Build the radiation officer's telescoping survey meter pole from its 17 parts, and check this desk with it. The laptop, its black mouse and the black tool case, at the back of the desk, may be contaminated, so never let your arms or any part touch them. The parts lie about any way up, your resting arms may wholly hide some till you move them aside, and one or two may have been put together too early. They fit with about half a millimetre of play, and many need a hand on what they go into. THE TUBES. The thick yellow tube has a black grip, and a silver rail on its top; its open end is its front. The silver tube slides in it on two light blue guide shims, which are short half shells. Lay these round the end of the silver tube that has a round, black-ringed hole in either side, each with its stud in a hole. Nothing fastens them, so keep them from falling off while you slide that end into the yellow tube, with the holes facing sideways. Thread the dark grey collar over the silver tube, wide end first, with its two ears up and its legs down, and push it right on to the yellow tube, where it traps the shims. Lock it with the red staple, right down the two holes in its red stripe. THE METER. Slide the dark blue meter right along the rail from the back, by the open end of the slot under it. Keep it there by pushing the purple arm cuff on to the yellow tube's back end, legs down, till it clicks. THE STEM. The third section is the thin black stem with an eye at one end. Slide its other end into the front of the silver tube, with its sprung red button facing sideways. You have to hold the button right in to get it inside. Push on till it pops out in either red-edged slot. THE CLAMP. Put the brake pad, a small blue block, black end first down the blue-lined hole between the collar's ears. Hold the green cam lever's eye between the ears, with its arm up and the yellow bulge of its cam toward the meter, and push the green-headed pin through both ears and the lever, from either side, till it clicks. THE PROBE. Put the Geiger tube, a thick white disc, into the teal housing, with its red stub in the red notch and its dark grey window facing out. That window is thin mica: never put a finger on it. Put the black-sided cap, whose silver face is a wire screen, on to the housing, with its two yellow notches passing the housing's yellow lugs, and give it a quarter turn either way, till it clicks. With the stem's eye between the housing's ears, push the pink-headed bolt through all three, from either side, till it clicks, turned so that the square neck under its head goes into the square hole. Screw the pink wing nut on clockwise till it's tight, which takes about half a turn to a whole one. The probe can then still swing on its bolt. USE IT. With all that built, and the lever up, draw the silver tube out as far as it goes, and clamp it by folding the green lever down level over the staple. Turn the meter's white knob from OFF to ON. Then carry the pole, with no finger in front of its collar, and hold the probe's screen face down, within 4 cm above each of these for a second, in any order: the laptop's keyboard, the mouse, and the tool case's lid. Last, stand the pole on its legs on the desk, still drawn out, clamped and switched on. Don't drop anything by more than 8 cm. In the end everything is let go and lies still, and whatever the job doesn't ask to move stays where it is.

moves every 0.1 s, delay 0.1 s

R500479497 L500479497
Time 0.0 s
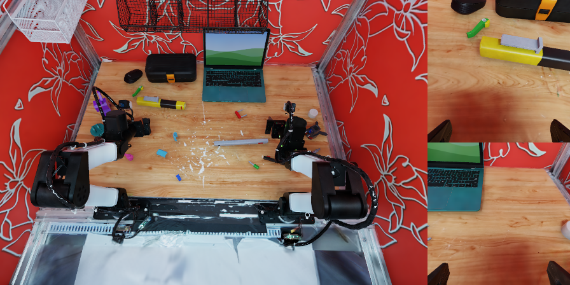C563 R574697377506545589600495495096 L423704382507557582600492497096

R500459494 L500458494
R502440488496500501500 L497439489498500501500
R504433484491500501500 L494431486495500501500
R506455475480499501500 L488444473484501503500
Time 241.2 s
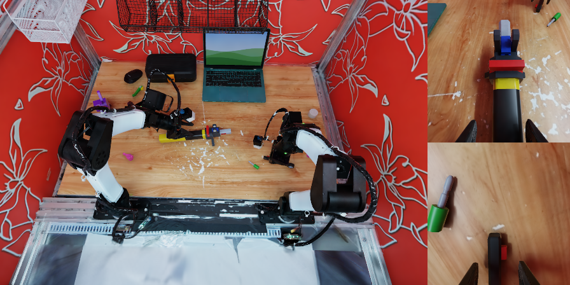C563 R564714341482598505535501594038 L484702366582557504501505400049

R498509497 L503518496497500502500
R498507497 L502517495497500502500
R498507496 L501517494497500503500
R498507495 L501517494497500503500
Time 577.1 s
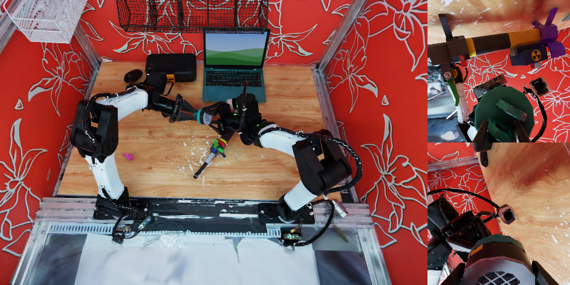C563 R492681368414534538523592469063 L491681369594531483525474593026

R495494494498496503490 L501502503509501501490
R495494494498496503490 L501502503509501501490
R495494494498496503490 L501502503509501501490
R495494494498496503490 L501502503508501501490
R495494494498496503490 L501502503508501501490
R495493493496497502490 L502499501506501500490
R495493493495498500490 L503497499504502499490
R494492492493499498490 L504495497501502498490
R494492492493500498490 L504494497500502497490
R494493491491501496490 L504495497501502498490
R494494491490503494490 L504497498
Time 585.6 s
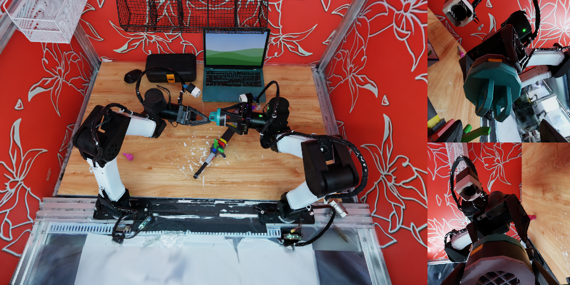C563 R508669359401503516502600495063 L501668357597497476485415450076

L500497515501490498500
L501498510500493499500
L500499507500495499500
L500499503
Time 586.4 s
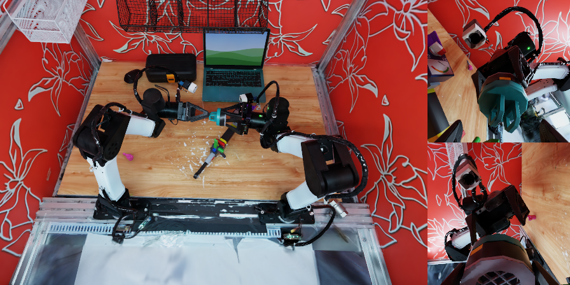C563 R508669359401503516502600495063 L501667363599495487489416447076

L499501498
L499501498
L499501498
L500501498
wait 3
L505499497500500501500
L509497495500499501500
L514497495
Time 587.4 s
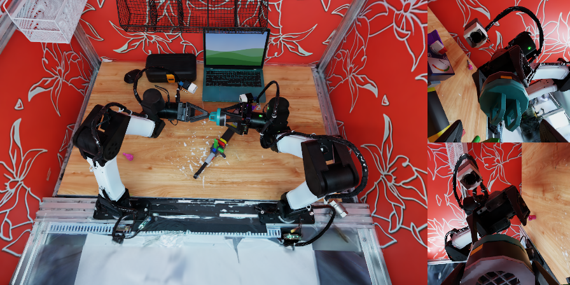C563 R508669359401503516502600495063 L501668363599496487489415449076

L517495495
L518493497
L513492499503498500500
L511491502503498499500
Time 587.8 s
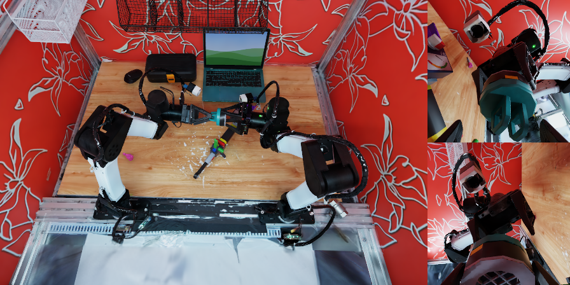C563 R508669359401503516502600495063 L505669361599497486491413451076

L511490502504498499500
L513488502504498499500
L515488501504499499500
L514488502504499499500
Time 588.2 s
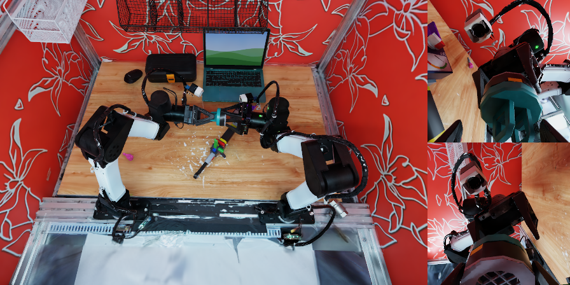C563 R508669359401503516502600495063 L507670360599497487491413451076

L511489503504499498500
L508490503504499499500
L506491503504499499500
L506492503504499499500
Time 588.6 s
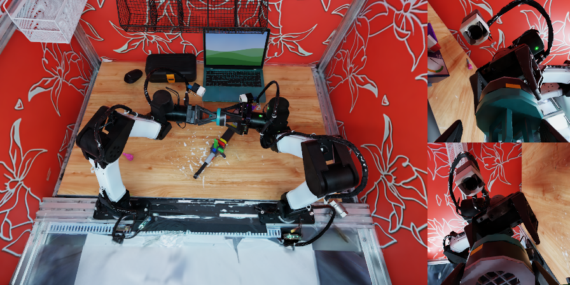C563 R508669359401503516502600495063 L509669360599497487491413451076

L506492502503499499500
L505491502503499499500
L505492502503499499500
L502494501
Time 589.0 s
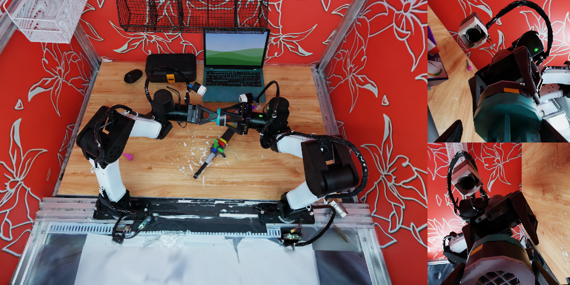C563 R508669359401503516502600495063 L510668361599497488491414449076

L501496500
L500497499
L500497499
L500497499
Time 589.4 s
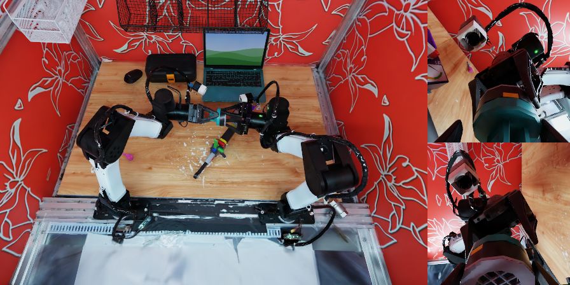C563 R508669359401503516502600495063 L510668361599497489491415448076

L500498499
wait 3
L500499499
L501498498500501499500
L501499499
hold
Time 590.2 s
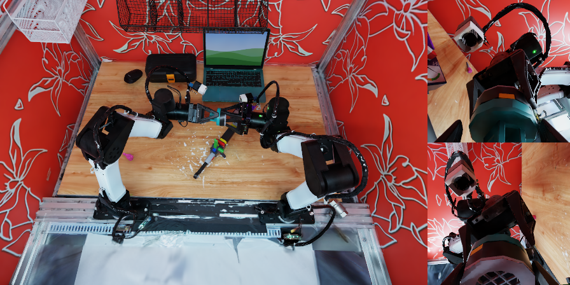C563 R508669359401503516502600495063 L510667361599497488491415448076

hold
hold
hold
hold
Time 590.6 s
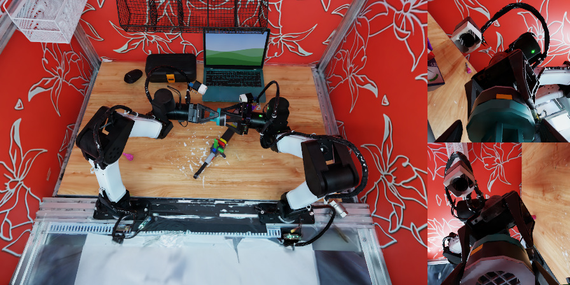C563 R508669359401503516502600495063 L510666361599496488490416447076

hold
L500502500
L500503500
L500503500
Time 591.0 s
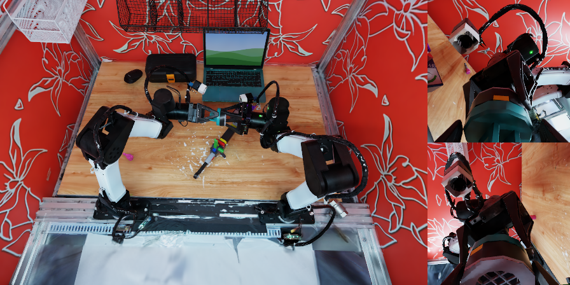C563 R508669359401503516502600495063 L510666361599495488490416447076

L500503500
L500503500499500501474
L500503500499500501474
L500503500500500501486
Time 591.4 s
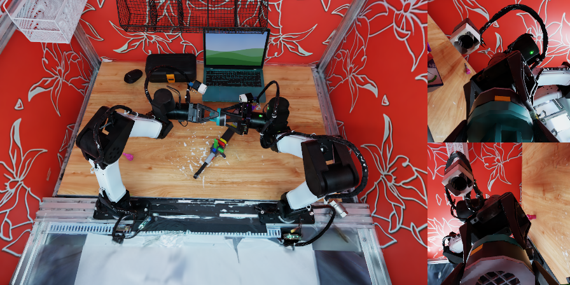C563 R508669359401503516502600495063 L510666361599495488490415448063

L500503500500500501490
L500502500500500501490
L500502500500500501490
L500502500
L500503500
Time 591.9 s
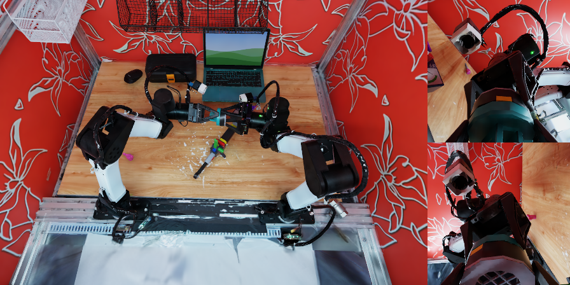C563 R508669359401503516502600496063 L510666361599496488490416447061

L500503500
L500502500
L500502500
L500502500
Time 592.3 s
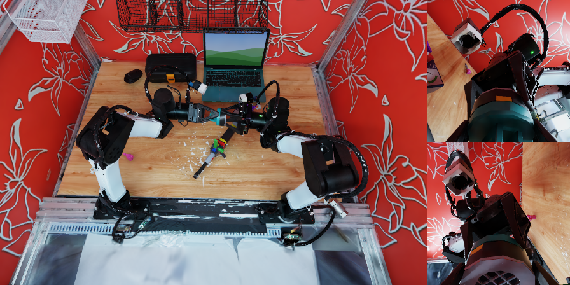C563 R508669359401503516502600496063 L510666361599496488490416447061

L500502500
L500502500
L500502499
L500502499
L500502499
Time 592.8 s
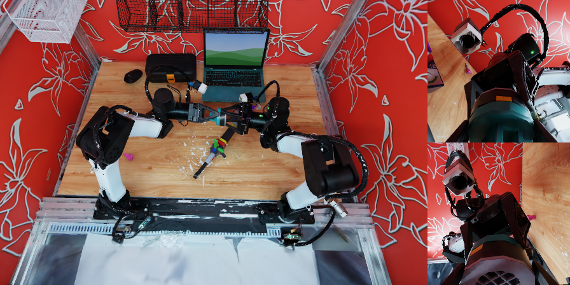C563 R508669359401503516502600496063 L510666361599496488490416447061

L500502499
L499502499
L500502499505500499490
L500502499509500499490
L500502499514500499490
L500502499517500498490
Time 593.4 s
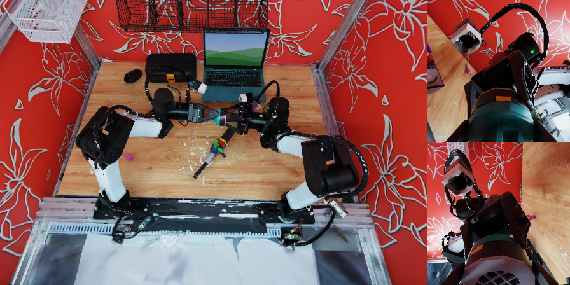C563 R508669359401503516502600497063 L510666361599496488490417445061

L500502499519500498490
L500502499520499498490
L500502500520499498490
L500502500520499498490
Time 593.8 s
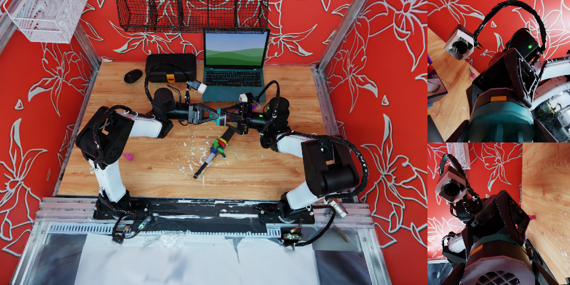C563 R508669359401503516502600496063 L510666361599496488489428432061

L500502499519499498490
L499502499519499499490
L499502499514499499490
L500502499508500499490
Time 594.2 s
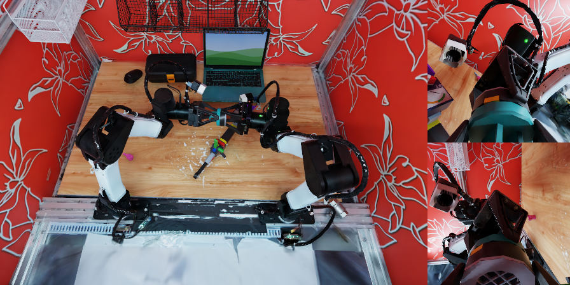C563 R508669359401503516502600494063 L510666361599496487487441420061

L500502499504500500490
hold
hold
hold
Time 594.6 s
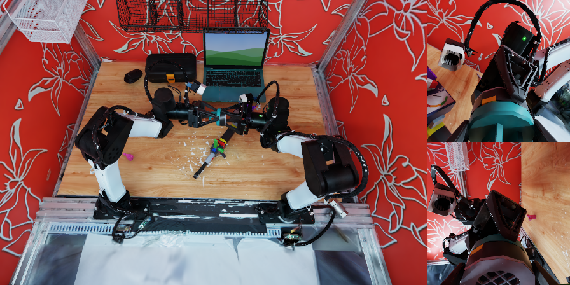C563 R508669359401503517502600494063 L510666361599497487487446417061

hold
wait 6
L500501499504500499490
R499499499 L500501499510500499490
L500501499515499499490
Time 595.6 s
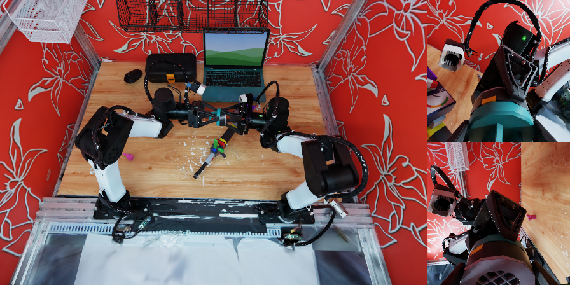C563 R508669360401503517502600494063 L510666361599497487487447416061

L500501499519499498490
L500501499520499498490
L500501499521499498490
L500501500521499498490
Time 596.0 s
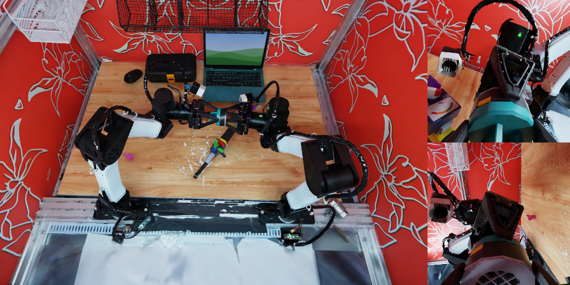C563 R508669360401503517503600494063 L510666361599497487487462409061

L500501500521499498490
L500501500521499498490
L500501500521499499490
L500501500521499499490
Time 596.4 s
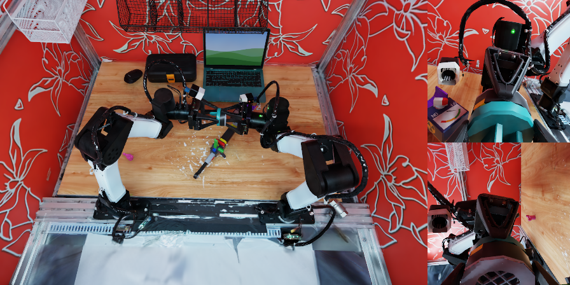C563 R508669360401503517503600494063 L510666361599497487487481403061

L500501500520499498490
L500501500520499498490
L500501500520499498490
L500501500514499499490
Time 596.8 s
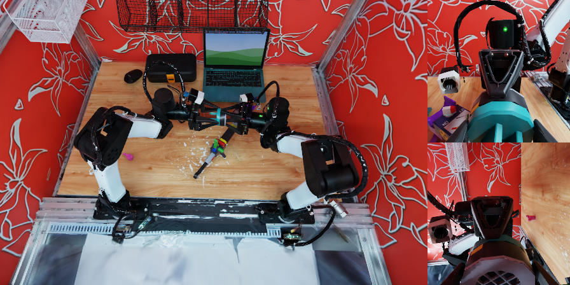C563 R508669360402503517502600494063 L510666360599497487487501401061

L500501501508499500490
L500501501504499500490
hold
hold
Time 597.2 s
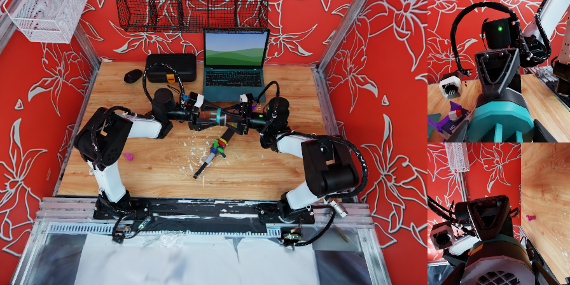C563 R508669360402503517502600494063 L510666360599497487487511401061

hold
hold
hold
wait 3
R500499500501500500528
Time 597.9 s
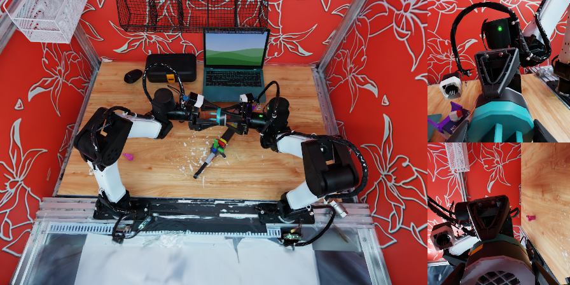C563 R508669360402503517502600494063 L510666360599497487487512402061

R500499500501500500528
R500500500500500500518
R500503500 L500493500503501498490
R500503500 L500493500503501498490
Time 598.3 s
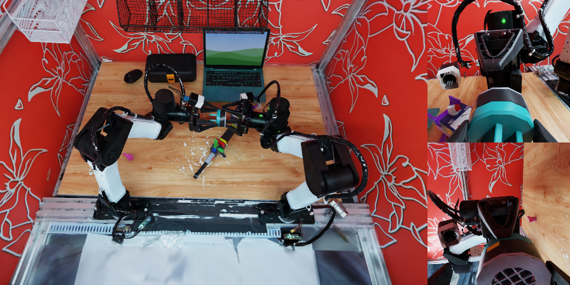C563 R508668360402502517502600497090 L510668361599499488488508401061

R500503500 L500493500503501498490
R508503498 L500493500503501498490
R514503497 L501493500503500498490
R517503495497499499500 L501493501503500498490
R515505495497499499500 L500495501
R512508494496499499500 L500497501
R511510493496499499500
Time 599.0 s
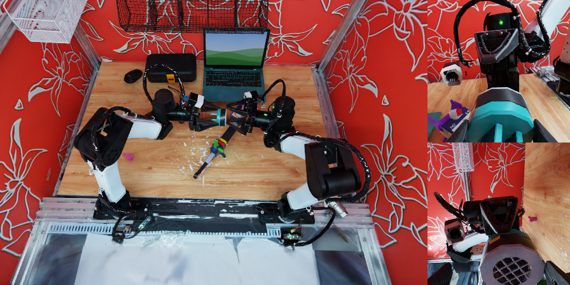C563 R512666360402502518501600498090 L511667360599497488488511401061

R511510493495499499500
R511511493495499498500
R511513493494498498500
R511515492493498498500
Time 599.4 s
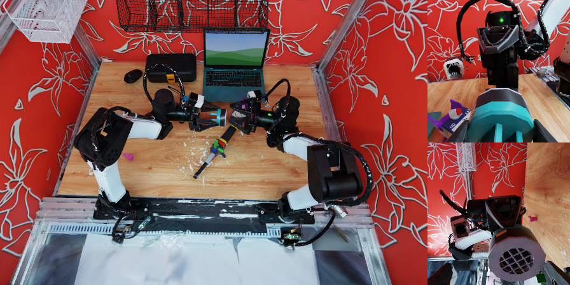C563 R515665359402501518501600500090 L511667360599498488488510401061

R508516493493498498500
R505516493493499499500
R502516493492499499500
R502516494493499499500
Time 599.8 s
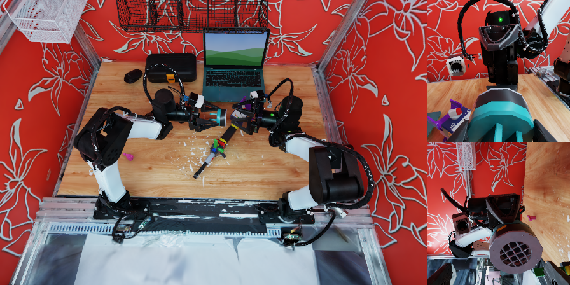C563 R517665359402501518501600501090 L511667360599498488488510401061

R502514496493499499500
R502513496493499499500
R502512497494499499500
R501510498495500499500
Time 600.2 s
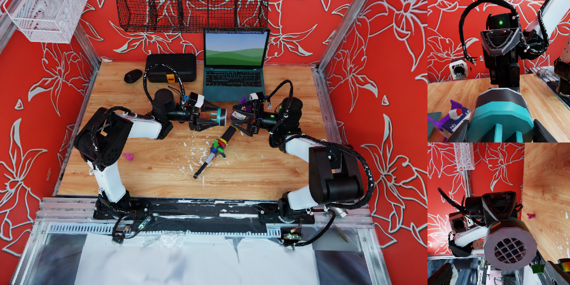C563 R517666358401502517502600498090 L511666361599498488488510401061

R501507499497500499500
R500504500
R500502500
hold
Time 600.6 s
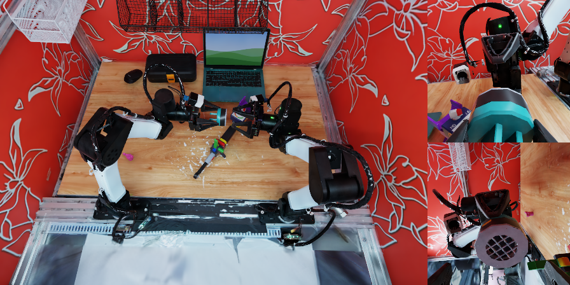C563 R517668357401503517502600494090 L511666361599497488488510401061

hold
hold
R499504502495505496460 L491500511496494502490
R499508503490509493460 L482500521492487505490
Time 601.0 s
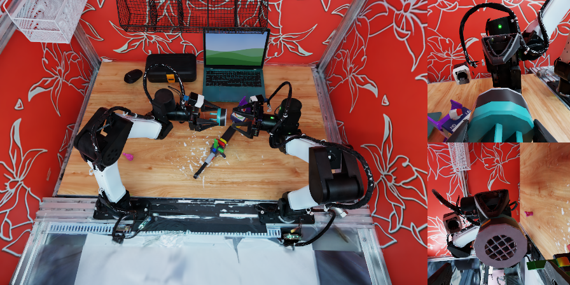C563 R517669357401504517503600494080 L511667361599498488488510401061

R498510504486513489479 L475499529489482507490
R498511506485515487500 L469496534489478508490
R497513507484516485500 L469497534489477509490
R498514508484517484500 L470502533488477509490
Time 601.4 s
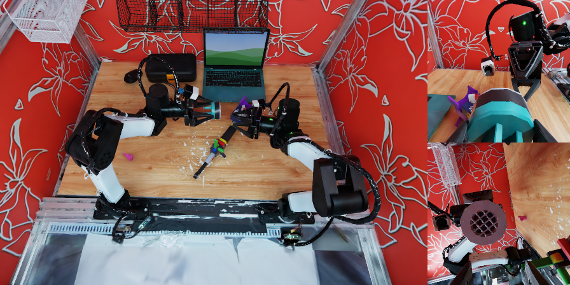C563 R517672357405515527510597480050 L504666369600503503503499400061

R499515508485516482500 L470504534487477510490
R500515508486516480500 L469503535487477510490
R501514508488515478500 L468501535488477510490
R502514506488514477500 L467499534489477510490
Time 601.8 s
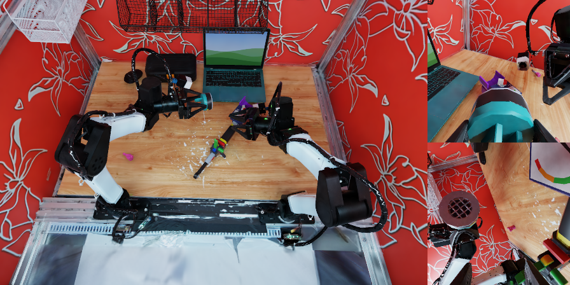C563 R516676359413535535522590463050 L496667381596515524526487404061

R503513505490514476500 L476500522492483507490
R504513505491513475500 L485500511496490505490
R505515505491512474500 L492500503499495503490
R506517506491511473500 L495496501
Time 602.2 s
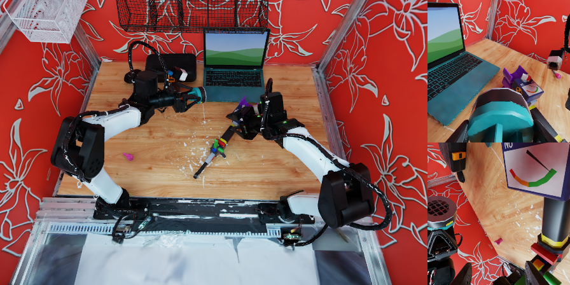C563 R515679360427557539536580452050 L490669388590525537542481411061

R507519505492511472500 L496492501
R507518503494510472500 L497490500503499500490
R508516502495508471500 L497490500504499500490
R508514503496508471500 L498492500503500500490
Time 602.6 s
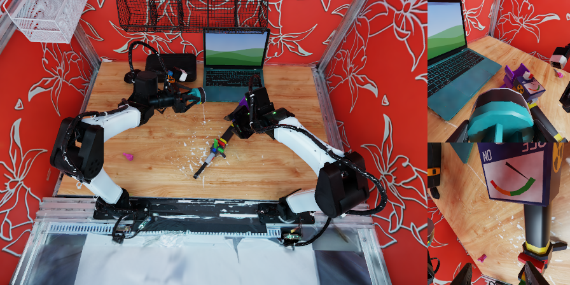C563 R515684360446576537551564443050 L489669388589526538544480412061

R509512504498507471500 L499496501
R509512503499507470500
R510512503500506470500
R511511504501505470500
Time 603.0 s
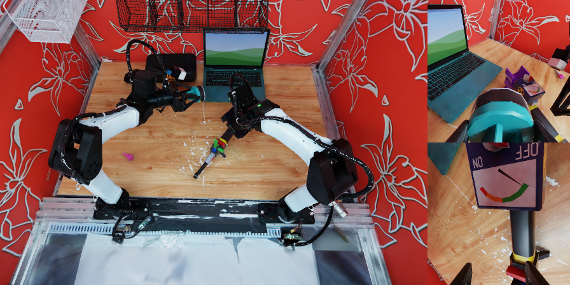C563 R515689361469588536565547440050 L488667388589525539544482412061

R512510504502504470500
R512508503503503470500
R511504502503503478500
R511503502504503478500
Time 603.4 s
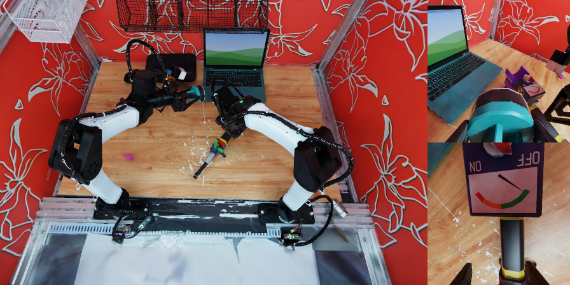C563 R516693362493593535576528441050 L489667388589525539544483412061

R511503503504502476500 L500502500
R507501504504502480500 L500502500
R507502503504501478500
R509502502505501476500 L500502500
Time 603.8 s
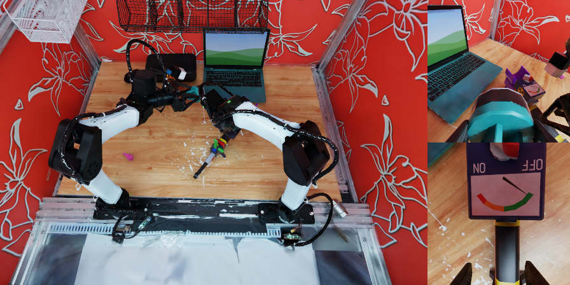C563 R517695362509593536581515443050 L488667388589525539544483412061

R508499503505501480500
R507499501504502486500
R509495501503503491500
R507494502503503494500
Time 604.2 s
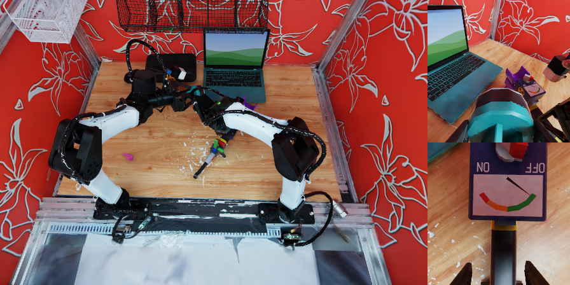C563 R518697363521590538583504444050 L488667388589525539544483412061

R505494502503503495500
R504496502503502496500
R503497501502502496500
R502499500501501497500
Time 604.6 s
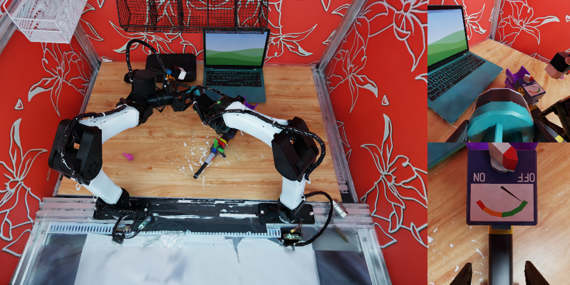C563 R519695363525589539582502443050 L488667388589525539544483412061

hold
hold
hold
hold
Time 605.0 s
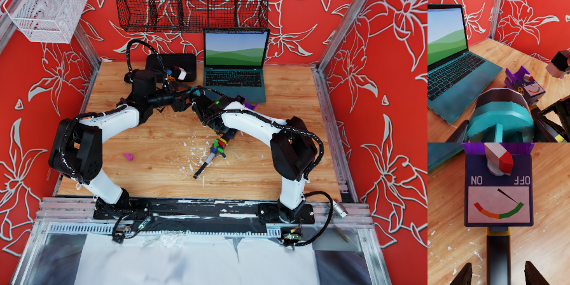C563 R520695363527588539582501442050 L488667388589525539544482412061

hold
R500511502
R500519503
R501526504500500501500
R503525503
R503522504
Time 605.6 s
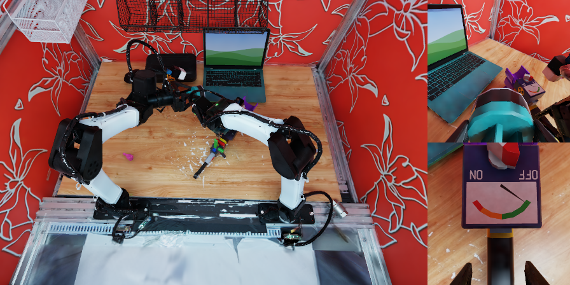C563 R519699364527588540582501442050 L488667388589525539543482412061

R501517505
R503516505
R504516504
R506516504
